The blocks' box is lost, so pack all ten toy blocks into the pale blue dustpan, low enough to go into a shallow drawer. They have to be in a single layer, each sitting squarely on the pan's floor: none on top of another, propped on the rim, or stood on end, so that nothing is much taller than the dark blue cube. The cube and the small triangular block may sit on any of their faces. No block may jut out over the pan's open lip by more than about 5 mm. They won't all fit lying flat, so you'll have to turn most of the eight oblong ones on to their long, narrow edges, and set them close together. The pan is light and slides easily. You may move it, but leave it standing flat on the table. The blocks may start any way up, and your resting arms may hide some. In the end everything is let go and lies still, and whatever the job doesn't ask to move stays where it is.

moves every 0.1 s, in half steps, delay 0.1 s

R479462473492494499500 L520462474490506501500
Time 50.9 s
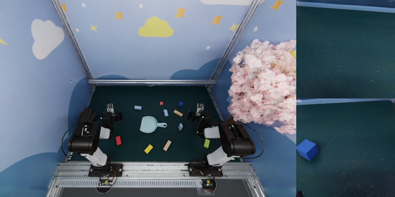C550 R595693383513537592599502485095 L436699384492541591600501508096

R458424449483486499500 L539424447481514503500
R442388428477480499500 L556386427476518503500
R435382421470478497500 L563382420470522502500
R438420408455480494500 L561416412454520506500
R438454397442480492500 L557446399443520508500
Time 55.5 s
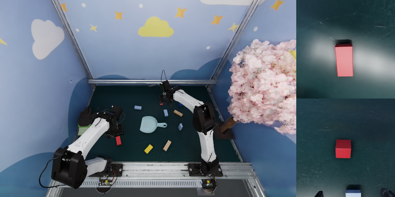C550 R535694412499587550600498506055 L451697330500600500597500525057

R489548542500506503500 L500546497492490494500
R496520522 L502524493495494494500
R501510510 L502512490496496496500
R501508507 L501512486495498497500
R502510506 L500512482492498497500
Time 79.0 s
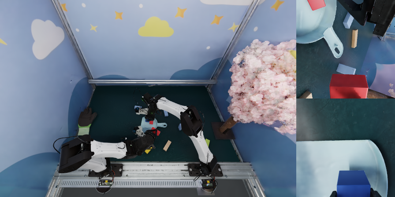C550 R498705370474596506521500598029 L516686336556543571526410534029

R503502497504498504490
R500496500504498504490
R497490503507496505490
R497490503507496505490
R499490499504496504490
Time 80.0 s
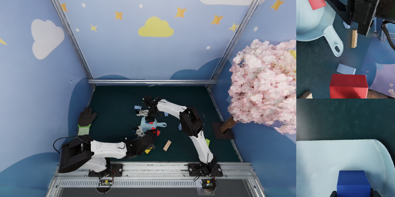C550 R498708371472596507521499598029 L516686336556543571526410534029

R502490496
R500490497
R500490497
R500490497
R500490497
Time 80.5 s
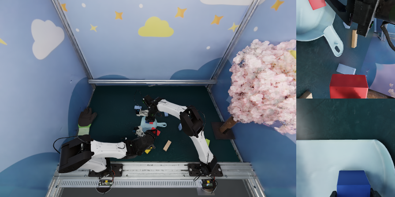C550 R498708370472596507520498598029 L516686336556543571526410534029

R500490500
R499490501
R497492503
R496492504
R494494502
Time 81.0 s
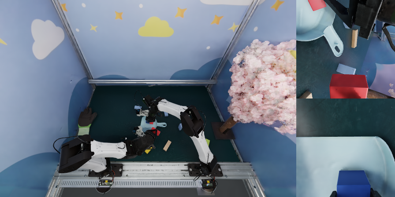C550 R499708370472596507520499598029 L516686336556543571526410534029

R497498503
R497498503
R497498503
R497498503
hold
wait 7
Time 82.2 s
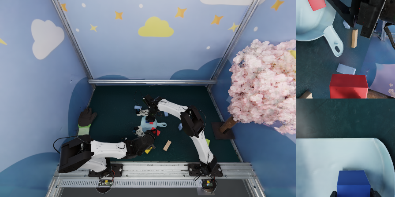C550 R498707370472596507520498598029 L516686336556543571526410534029

hold
R496502498
R492500499
R493502498
R496506498
R500512494
R502514496
R500514494497502497514
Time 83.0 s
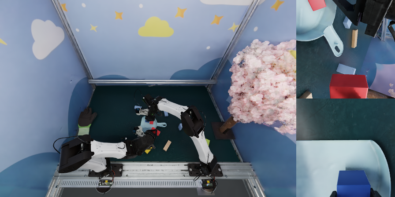C550 R498706371471595508520498598029 L516686336556543571526410534029

R502512496497502497512
R502512496497502497508
R503512497
R503512497
R503512497
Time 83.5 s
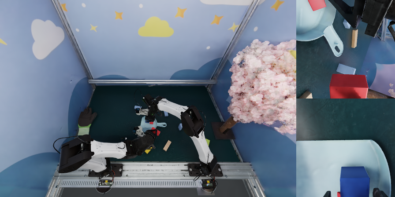C550 R498706371471595508521498598040 L516686336556543571526410534029

R500504497
R499498499
R497488500
R494478500
R497466500
R500454497
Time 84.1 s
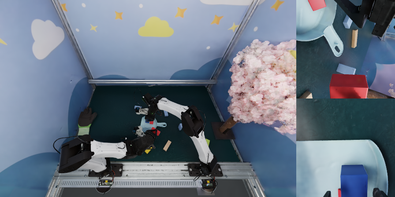C550 R497703371471595508521498598040 L516686336556543571526410534029

R500444497
R503438495
R511446485492516494538
R517460474485532492538
R527466461472556487521
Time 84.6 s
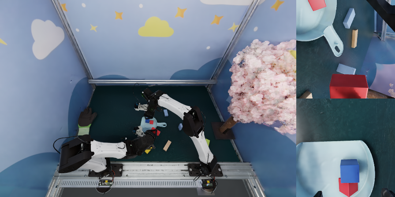C550 R497691371471595508526500597077 L516686336556543571526410534029

R533462452467574484500
R534454451464586484500
R537458448463592482500
R540462446459596480500
R539462444459598480500
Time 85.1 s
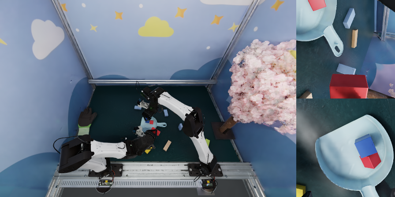C550 R502685365482598499568514572077 L516686336556543571526410534029

R535460443459598483500
R536464441457598482500
R536462441459598483500
R535456443460600485500
R533452441461600486500
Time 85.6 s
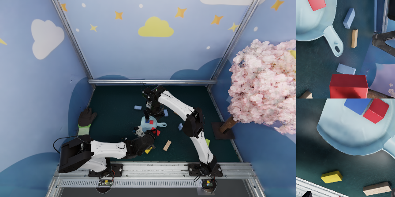C550 R509683357488598483597515518077 L516686336556543571526410534029

R538450443461600486500
R539454444463600485500
R536458444463600485500
R531466451467586487500
R522470462474572491500
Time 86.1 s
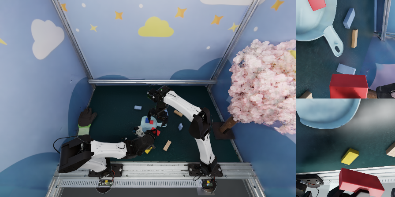C550 R517679346484594468591501458077 L516686336556543571526410534029

R511476479486548496500
R508480491493528498500
R504482496499514501500
R506484498500508503500
R507484499
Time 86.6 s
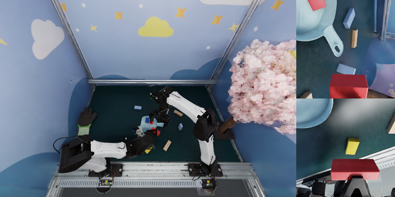C550 R518678343480592465581495442077 L516686336556543571526410534029

R509486498
R509486498
R506490498
R503494497
hold
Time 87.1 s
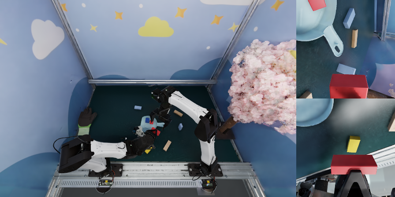C550 R519676343478592467580497440077 L516686336556543571526410534029

R501504499
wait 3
R496518490496498501500
R493532480494500502500
R487540479496500504500
R480536486501500507500
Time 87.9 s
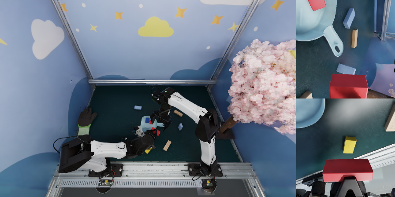C550 R520681340480590462580492440077 L516686336556543571526410534029

R475524493505500509500
R475518493507498507500
R479510497505498506500
R482504500504500504500
R486500502
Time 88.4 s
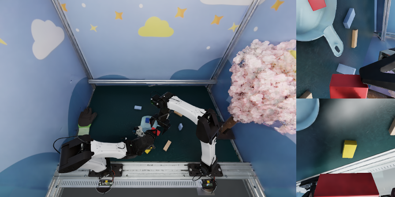C550 R518685339478590463580495440077 L516686336556543571526410534029

R489500499
R490500498
R492500497
R493500495
R496500498
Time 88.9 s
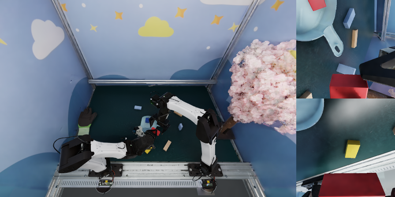C550 R517686339477590463580496440077 L516686336556543571526410534029

hold
hold
hold
R500498500501500501473
R500498500501500501473
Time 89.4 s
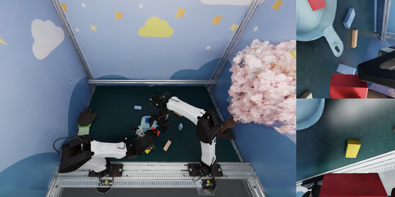C550 R517686339477590463580496440065 L516686336556543571526410534029

R500498500501500501484
R500498500500500500491
R500498500500500500491
R500498500500500500491
L499500501500498500518
L500500500500498500518
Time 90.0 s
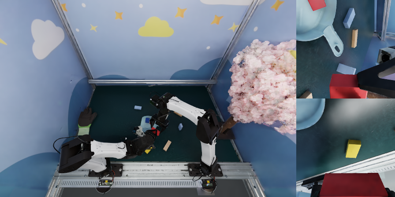C550 R517686339477590464580496440059 L516686336556543571527410533032

L500500500500498500513
hold
hold
hold
R503502503 L491494490
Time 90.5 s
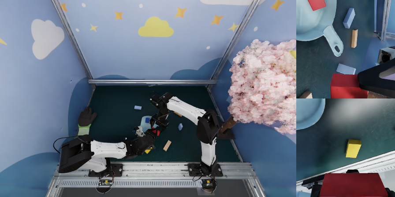C550 R517685339477590464580496440059 L516686336556543571526410533045

R505502506 L483486478
R508506512 L472478466
R512510516 L463470461
R509510513 L449476497491494505500
R508510512 L437484532482490513500
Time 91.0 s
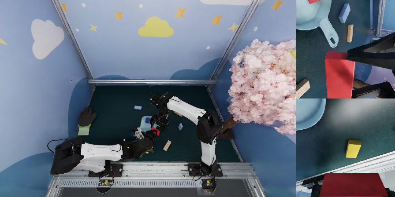C550 R518685340476590464579497439059 L514679329558540570524409533045

R505510506 L422482575470486521500
R504510504 L416472593460488522500
R504510504 L412478597452492524500
R504510502 L411492589446496526500
R501508499 L416518583440500529500
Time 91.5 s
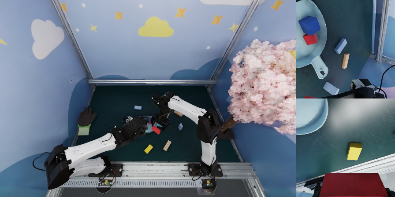C550 R518686341476591465579498439059 L496669354540557572521418554045

R501508499 L417538576437504529500
R489510521509488492490 L415552573435504526500
R475510541521476487490 L415554573438502523500
R457520572541458480490 L418560573439500519500
R452530591554446474490 L419566572441498518500
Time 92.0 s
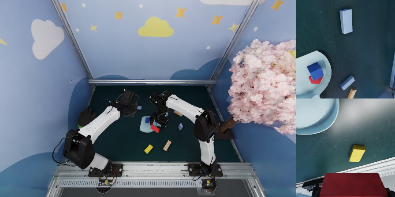C550 R515685345479593468583500445059 L480673376525581552524442578045

R456548598560442468490 L418574567442496516500
R464560601563442466490 L417580566445494516500
R485564577547458472490 L418588562445494516500
R499558557534472478490 L418594559447492515500
R506540540522486486490 L429584541452494513500
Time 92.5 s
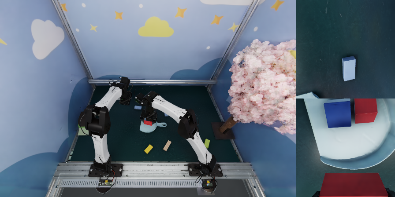C550 R503694359499600495597499477059 L463689402511596526520472594045

R504534531516494491490 L439572519457494512500
R503530524512498495490 L458542489468498509500
R503526519509500495490 L475522472476500506500
R502520517507500496490 L484512464481502503500
R499512517509500498490 L486508472486502502500
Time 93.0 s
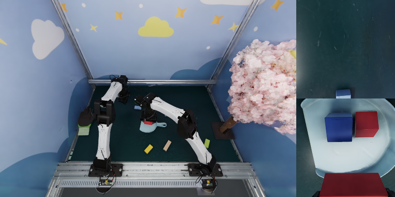C550 R503696361501600499598498480059 L457697407507599513518486597045

R500514516507500496490 L487508479489502502500
R500514516507500496490 L488506481490502501500
R501512513506502498490 L488506487493500501500
R502512509 L489506491
R501510504 L495504494
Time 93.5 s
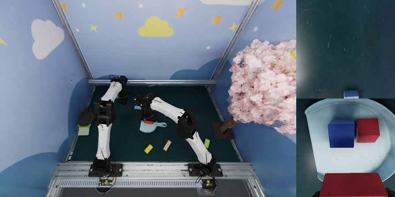C550 R503697363502600502598498480059 L455698405506599510519489598045

R501506501 L499504496
L502504496
L501504499
L501504499
L501504499
L501504499
L501504499
L501504499
hold
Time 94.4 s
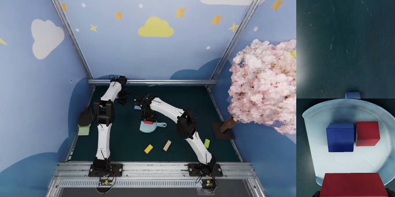C550 R503698363503600502598498480059 L455698404506599509519490598045

hold
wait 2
R501504501499506499490
R504510504500510497490
R507518505500510497490
R508524506500506497490
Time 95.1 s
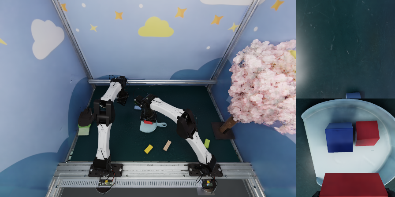C550 R503698363503600502597498477059 L455698404506599509519490598045

R508528509
R502526514
R500526518
R500528521
R500530521
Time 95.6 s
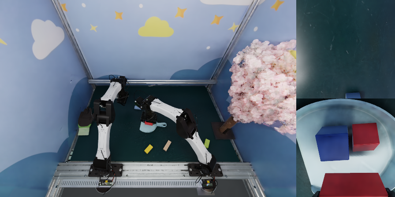C550 R504703363504600501597497476059 L455698404506599509519490598045

R503532521
R502530517
R502526514
R502520511
R502518509
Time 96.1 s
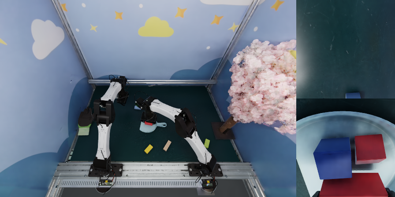C550 R504707365503600501597497475059 L455698404506599509519490598045

R502514509
R502510509
R502508509
R505508509
R504508507
R504508507
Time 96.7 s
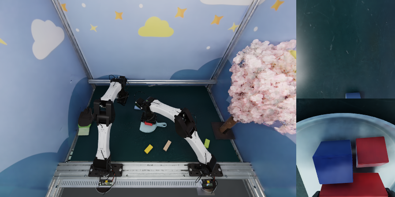C550 R504708365504600502597497475059 L455698404506599509519490598045

R502504506
hold
hold
hold
hold
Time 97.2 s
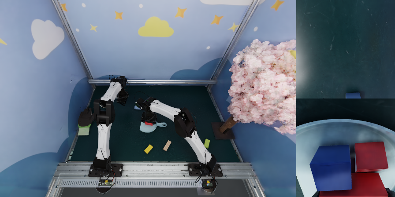C550 R505709366504600502597496476059 L455698404506599509519490598045

R499500501500500500514
R499498501500500500511
R499498501500502500508
hold
R499496501
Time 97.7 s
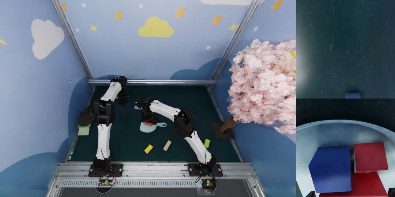C550 R505709366504600502597496476070 L455698404506599509519490598045

R499496501
R500492497
R500486494
R501478492
R499470493
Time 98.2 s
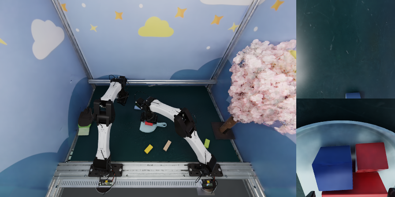C550 R505708366504600502597496476070 L455698404506599509519490598045

R499454493
R501442492
R502432490
R505430488
R537444475497496497507
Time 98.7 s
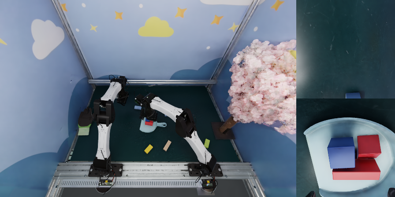C550 R503696368501600505597500476070 L455698404506599509519490598045

R570462462498492494507
R619464448502486493505
R634430459514482504500
R638412469525478513500
R635416474529476515500
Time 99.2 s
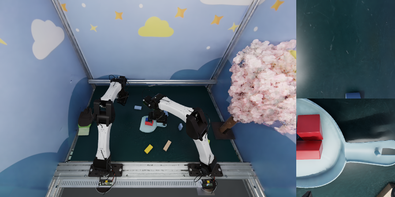C550 R526691357509600501598492481077 L455698404506599509519490598045

R636442470528472510500
R638462466524470506500
R641472463522468504500
R643474462522468504500
R644480461522466504500
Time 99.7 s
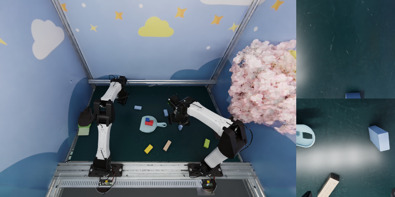C550 R557683349504599513600497491077 L455698404506599509519490598045

R644488458521464503500
R614496463517464501500
R584500468514464501500
R535502482510468502500
R505504490507474505500
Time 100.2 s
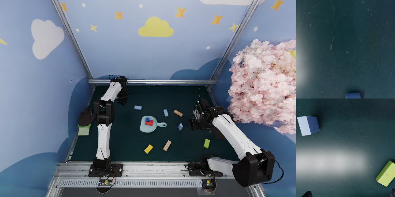C550 R583681342505598521600495501077 L455698404506599509519490598045

R490502498505482506500
R486502499505488506500
R486502499505492506500
R486502499505494506500
R489500499505496506500
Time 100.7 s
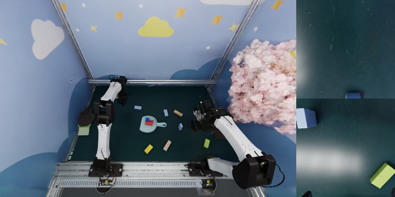C550 R583682342503598522600495507077 L455698404506599509519490598045

R493496501504498504500
R496498501
hold
hold
hold
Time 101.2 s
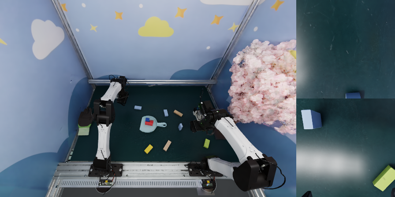C550 R582681342500597524600497508077 L455698404506599509519490598045

hold
L531496499
L562494498
L608502498
L644510500
L630520500
L601524499499492501500
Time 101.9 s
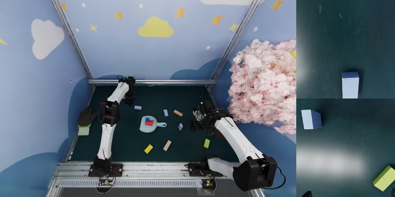C550 R582681342500597524600497508077 L476700404507599509523490597045

L543516500497490503500
L505504506500488503500
L488494505500490503500
L487490506503492503500
L488490508503494503500
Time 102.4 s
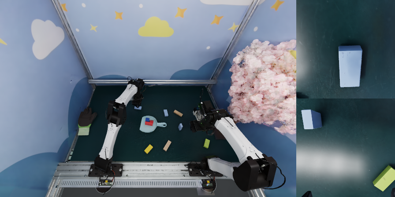C550 R582681342500597524600497508077 L484703403507600507521492597045

L488494508503494503500
L490494506
L491498505
L494500502
hold
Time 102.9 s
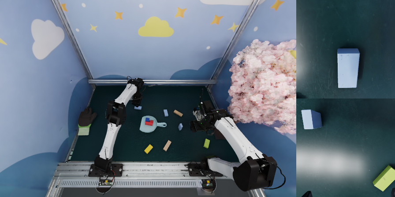C550 R582681342500597524600497508077 L482702404506600508518491598045

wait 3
L503522503
L504540507501502499500
L502556509
L502564506
L504550510
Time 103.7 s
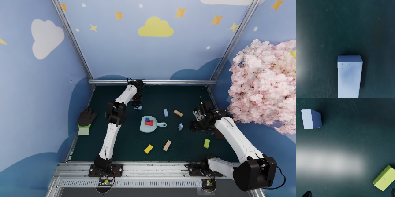C550 R582681342500597523600497508077 L482709404505600507518493598045

L503542513
L504532510
L502530509
L501522504
L501518501
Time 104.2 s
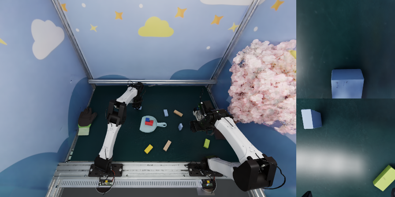C550 R582681342500597523600497508077 L482713405506599509518490598045

L499514499
L500512497
L499512496
L499512496
L499508496
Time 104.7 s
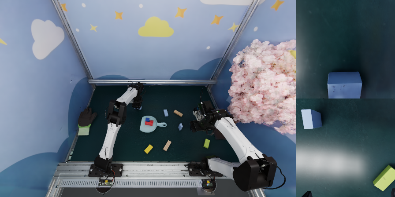C550 R582681342500597523600497508077 L482715405506599509518490598045

hold
hold
hold
hold
L501498499499500499474
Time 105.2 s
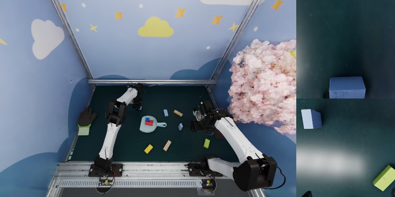C550 R582681342500597523600497508077 L482715405506599509519490598045

L501498499499500499474
L503498500499500499485
L501498499499500499491
L501498499499500499491
L503498500500500500491
L501476499
L500454497
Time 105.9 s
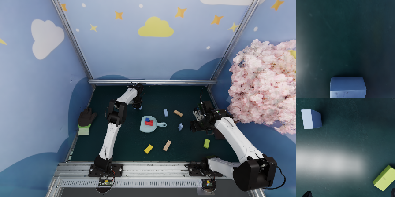C550 R582681342500597523600497508077 L482715405506599508519491598028

L500424497
L500404494
L507410475506502498490
L514430453510506496490
L526434421517510493490
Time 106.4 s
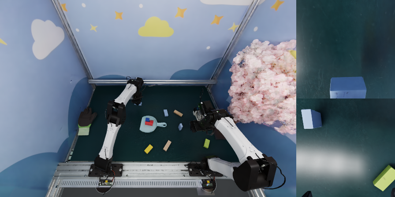C550 R582681342500597523600497508077 L481703403506599508519491598028

L546400425538514485490
R479480500495504507500 L569374433557518477490
R456458502492510512500 L579370441564518473490
R422428505486522520500 L577390440566518471490
R399406507481534527500 L573410435563516471490
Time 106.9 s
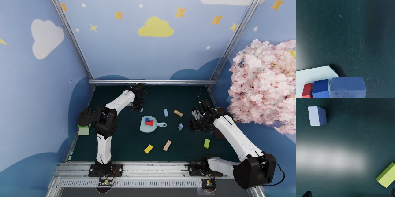C550 R577677342498598520600501508077 L489688381516596525529472591028

R382412500470544529500 L571426429563514471490
R374424491460550530500 L574428429566512469490
R368448483450556525500 L574436429569512466490
R364462482445560522500 L574444429570512465490
R362486483441562515500 L571458429569510463490
